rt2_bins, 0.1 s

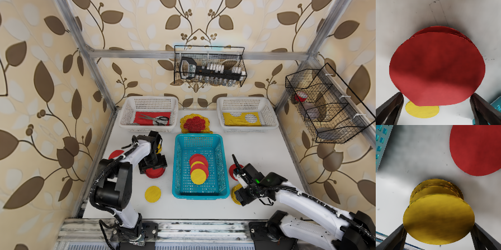R 146 -200 56, 17 7 -98, 48 -88 2, 80. L 274 242 52, -5 -1 -100, 29 -96 0, 87. Camera -99 76 900, 62 -1 -79, -1 -100 0

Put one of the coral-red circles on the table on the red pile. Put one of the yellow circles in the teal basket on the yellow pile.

0 128 128 126 128 128 128 46 128 128 127 128 128 128 26
